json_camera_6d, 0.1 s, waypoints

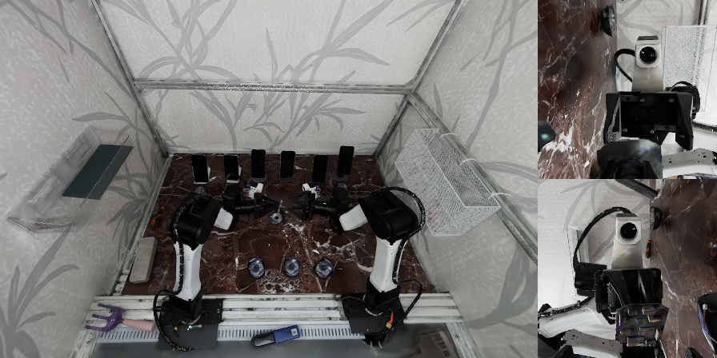R 90 100 872, -99 -11 11, 1 66 75, 73. L 28 103 882, 98 -6 21, 12 -64 -76, 19. Camera 854, 3 -63 -78
{"right": {"position": [0.090, 0.100, 0.872], "rotation": [0.157, -0.745, 0.648, 0.014, 0.658, 0.753], "gripper": 0.073}, "left": {"position": [0.028, 0.103, 0.882], "rotation": [-0.175, -0.768, 0.616, 0.123, -0.638, -0.760], "gripper": 0.019}}

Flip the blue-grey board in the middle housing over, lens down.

{"right": {"position": [0.068, 0.096, 0.864], "rotation": [0.118, -0.745, 0.656, -0.037, 0.657, 0.753], "gripper": 0.072}, "left": {"position": [0.026, 0.099, 0.871], "rotation": [-0.168, -0.771, 0.615, 0.044, -0.629, -0.776], "gripper": 0.007}}
